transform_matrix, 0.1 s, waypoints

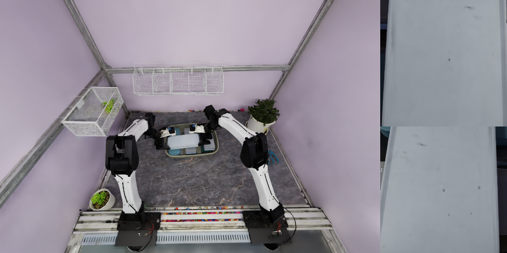R 426 0 91, -6 53 -84, 99 11 0, 89. L 410 195 76, 3 -59 -81, -100 -7 1, 88. Camera -53 57 795, 63 0 -77, -1 -100 -1
right matrix: -0.093 0.994 -0.057 0.426 0.838 0.109 0.535 0.000 0.538 0.002 -0.843 0.091; gripper: 0.089
left matrix: 0.061 -0.998 0.034 0.410 -0.804 -0.069 -0.590 0.195 0.591 0.009 -0.806 0.076; gripper: 0.088

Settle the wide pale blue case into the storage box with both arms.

right matrix: -0.044 0.998 -0.052 0.422 0.841 0.065 0.537 -0.018 0.539 -0.020 -0.842 0.135
left matrix: 0.081 -0.996 0.040 0.411 -0.801 -0.089 -0.592 0.195 0.593 0.016 -0.805 0.076; gripper: 0.047
